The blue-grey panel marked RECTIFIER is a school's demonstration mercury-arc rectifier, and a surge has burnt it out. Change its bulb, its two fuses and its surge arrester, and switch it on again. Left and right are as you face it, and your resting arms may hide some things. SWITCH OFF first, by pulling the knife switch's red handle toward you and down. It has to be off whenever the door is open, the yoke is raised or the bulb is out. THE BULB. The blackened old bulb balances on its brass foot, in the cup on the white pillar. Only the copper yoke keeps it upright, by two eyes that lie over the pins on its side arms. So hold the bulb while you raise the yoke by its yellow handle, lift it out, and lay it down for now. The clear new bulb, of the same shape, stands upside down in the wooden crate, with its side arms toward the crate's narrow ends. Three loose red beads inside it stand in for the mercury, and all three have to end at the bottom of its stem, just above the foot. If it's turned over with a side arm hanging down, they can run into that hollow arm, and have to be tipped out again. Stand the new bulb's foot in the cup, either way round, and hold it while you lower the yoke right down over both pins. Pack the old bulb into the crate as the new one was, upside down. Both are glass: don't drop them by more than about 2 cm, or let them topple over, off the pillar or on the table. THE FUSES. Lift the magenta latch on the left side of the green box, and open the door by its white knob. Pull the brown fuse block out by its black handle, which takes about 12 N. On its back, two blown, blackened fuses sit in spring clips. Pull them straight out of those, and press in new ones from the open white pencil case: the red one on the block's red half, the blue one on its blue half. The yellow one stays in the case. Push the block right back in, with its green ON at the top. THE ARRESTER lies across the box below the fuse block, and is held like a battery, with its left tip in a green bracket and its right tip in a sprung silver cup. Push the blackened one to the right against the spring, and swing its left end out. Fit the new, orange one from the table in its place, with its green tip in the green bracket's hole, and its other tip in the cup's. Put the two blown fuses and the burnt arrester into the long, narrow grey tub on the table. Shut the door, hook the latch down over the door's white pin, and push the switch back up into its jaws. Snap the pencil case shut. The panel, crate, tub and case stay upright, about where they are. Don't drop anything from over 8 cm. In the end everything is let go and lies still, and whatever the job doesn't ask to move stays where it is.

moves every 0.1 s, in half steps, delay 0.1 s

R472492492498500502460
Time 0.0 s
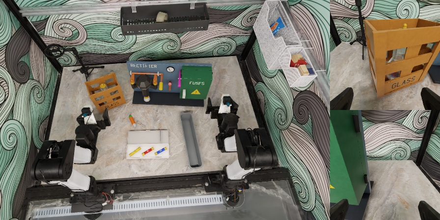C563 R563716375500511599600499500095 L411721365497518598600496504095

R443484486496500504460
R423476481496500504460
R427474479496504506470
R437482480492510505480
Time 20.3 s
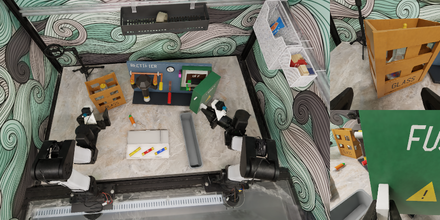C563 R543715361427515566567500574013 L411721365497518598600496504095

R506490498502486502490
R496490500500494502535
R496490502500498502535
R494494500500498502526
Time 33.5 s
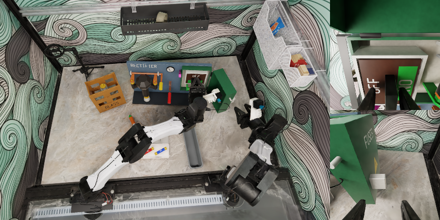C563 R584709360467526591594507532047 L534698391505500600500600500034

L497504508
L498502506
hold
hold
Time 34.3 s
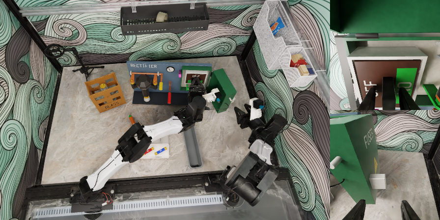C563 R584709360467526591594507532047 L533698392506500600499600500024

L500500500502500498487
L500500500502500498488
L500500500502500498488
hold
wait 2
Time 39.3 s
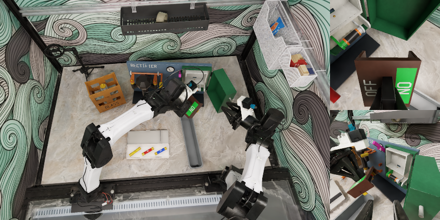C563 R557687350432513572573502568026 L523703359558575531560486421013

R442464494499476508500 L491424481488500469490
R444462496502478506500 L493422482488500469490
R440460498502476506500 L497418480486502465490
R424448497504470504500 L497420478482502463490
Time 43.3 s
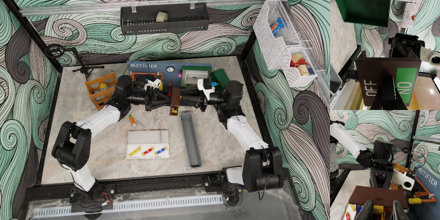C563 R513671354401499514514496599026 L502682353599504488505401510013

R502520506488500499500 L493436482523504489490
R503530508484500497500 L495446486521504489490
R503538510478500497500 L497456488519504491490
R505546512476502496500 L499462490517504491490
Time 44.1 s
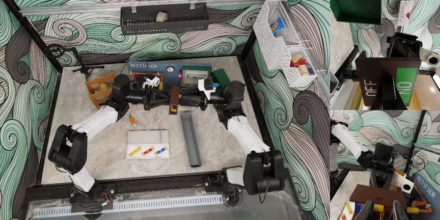C563 R512666352401496512512487598026 L501677352599502488503400507013

R507556518470504496500 L500474494514504493490
R507554516472504496500 L500476496514504493490
R507554516470504496500 L500478496514504493490
R507556518470504496500 L500478496514504493490
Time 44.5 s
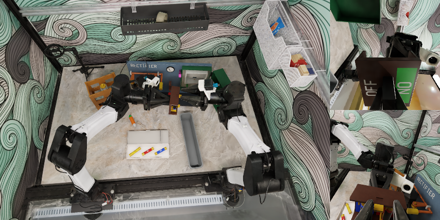C563 R512665351401496512512486598026 L501676351599502488503400507013

R507556518470504496500 L500480498513504493490
R507556518470504496500 L500480498512502495490
R507558520470504496500 L502482498512502495490
R507558520468504496500 L502482500512502495490
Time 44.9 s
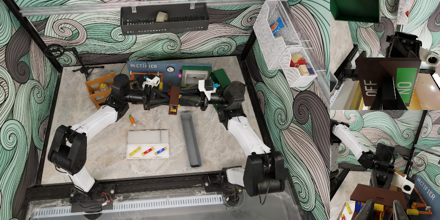C563 R512665351401496511512485598026 L501676351599502487503400506013

R507560522468504496500 L500484500512500495490
R507562522466504496500 L500486500512500495490
R507564522466504496500 L500488500512500495490
R507564520466504496500 L500488500512500495490
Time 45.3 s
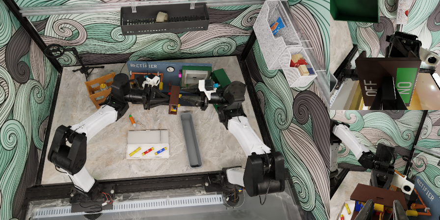C563 R512664351401496511512484598026 L501675351599502486503400506013

R507564520466504496500 L500488500512500495490
R507564522466504496500 L500488500510500495490
R507566522466504496500 L500488500510500495490
R507566522466504496500 L500488500510500495490
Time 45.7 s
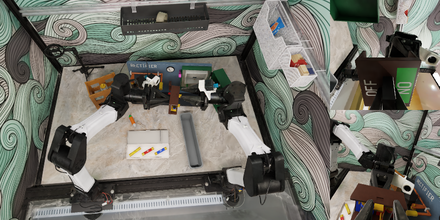C563 R512664351401496511512484598026 L501675351599502486502400505013

R507564522466504496500 L500488500510500495490
R507564522466504496500 L500488500510500495490
R507566522464504496500 L500488500510500495490
R507564522464504496500 L500488500510500495490
R500500500500500500500 L500500500500500500490
hold
R502506504
R503518510490502499500 L502510504
R505528516484502497500 L503518508496496502490
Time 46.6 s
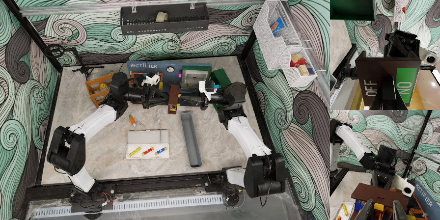C563 R511661349401494510511477597026 L500672350599501484501400503013

R505532518482502497500 L503522510494496504490
R505532518480502497500 L503522508494496504490
R505532518480502497500 L503522508494496504490
R505532518480502497500 L503522508494496504490
R505532518480502497500 L503522508494496504490
R505532518480502497500 L503520508494496504490
R505532518482502497500 L503520508494496504490
R505532518482504497500 L503520508494496504490
R505532518482502497500 L503520508494496504490
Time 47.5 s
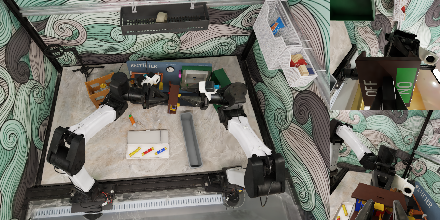C563 R511661349401494509510477597026 L500672350599501484501400502013

R517532517480504497500 L503520508494496504490
R531532516480504497500 L503518508494496504490
R537536516476504496500 L504518506492498501490
R533530512480504499500 L502520506490498503490
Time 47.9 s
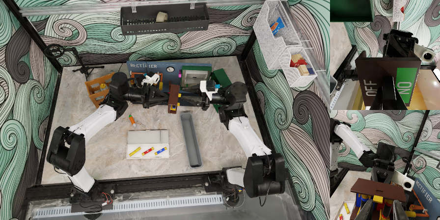C563 R514665351401496512512483598026 L500671350599500485500400499013

R522516503486502499500 L501528508484496507490
R516516501486502499500 L499532510481496509490
R508520503484502497500 L499532510481496509490
R502522504484502497500 L499530510484496507490
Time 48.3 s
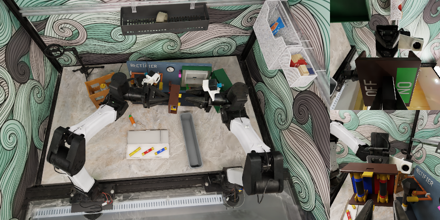C563 R517671353401499515515496599026 L500671349599500484499400497013

R500512502492502497500 L499526510486496505490
R496506504496502500500 L499522508490496503490
R495504508498504500500 L502520506492498503490
R491502509500504500500 L502516504
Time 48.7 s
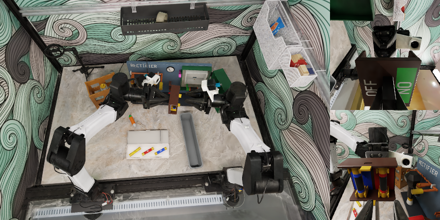C563 R517675353401501515515506599026 L500672350599501485501400502013

R489500509500504500500 L502512504
R487498509500504500500 L502510504
R487498509 L502508502
R489496509502504500500 L500504502
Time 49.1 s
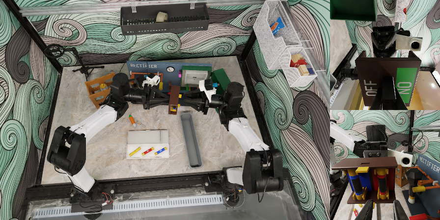C563 R515677353401502516516510598026 L501674350599501485502400504013

R493492508
R498488506506502500500
R500486506508502501500
R500484504508500501500
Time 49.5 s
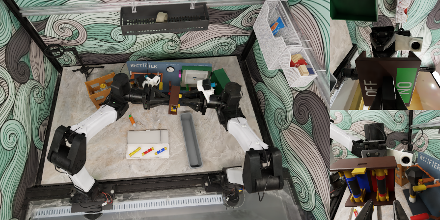C563 R514679354401503517517512598026 L501674350599501485502400505013

R500484504508500501500
R500482504508500501500
R500482504510500501500
R500482504510500501500
R500484504508500501500
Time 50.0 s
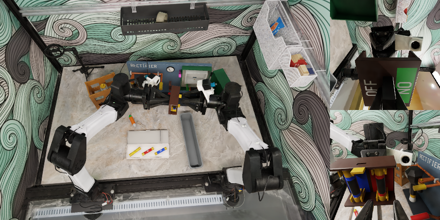C563 R514679354402503517517512598026 L501674350599501485502400505013

R500486502508500501500
R500492502
R500496500
hold
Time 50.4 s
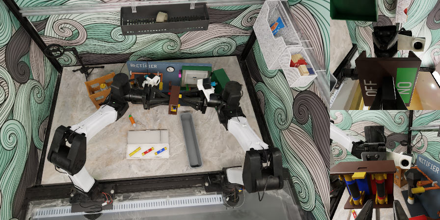C563 R514677355401503517517509598026 L501674350599501485502400505013

hold
hold
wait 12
R490496497502500504500
R480490495506498506500
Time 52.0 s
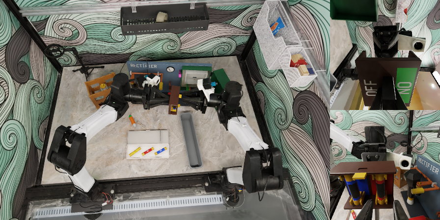C563 R514676355401502517517508598026 L501674350599501485502400505013

R470492494506498506500
R470500498502498506500
R470506502
R470510506
